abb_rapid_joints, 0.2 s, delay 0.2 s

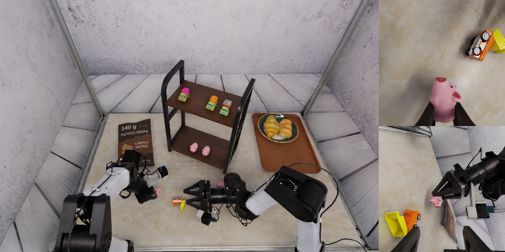R joints 48 113 35 66 -39 -79, 213 89 94, 5 98 -16, 32 14 94, 54. L joints -3 83 44 -44 23 53, 243 231 51, 11 -39 -91, -85 -52 12, 18. Camera -147 86 893, 67 0 -74, -1 -100 0
T_ROB_R: MoveAbsJ [48.4,113.0,34.8,66.1,-38.9,-79.3], vmax, fine, tool0;
T_ROB_R: g_MoveTo 54.2;
T_ROB_L: MoveAbsJ [-2.6,82.6,44.1,-44.2,23.1,52.9], vmax, fine, tool0;
T_ROB_L: g_MoveTo 18.0;

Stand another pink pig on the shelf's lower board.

T_ROB_R: MoveAbsJ [48.7,113.2,35.3,66.8,-38.4,-79.4], vmax, fine, tool0;
T_ROB_R: g_MoveTo 53.3;
T_ROB_L: MoveAbsJ [-13.6,88.6,58.3,-64.8,28.1,58.0], vmax, fine, tool0;
T_ROB_L: g_MoveTo 16.5;
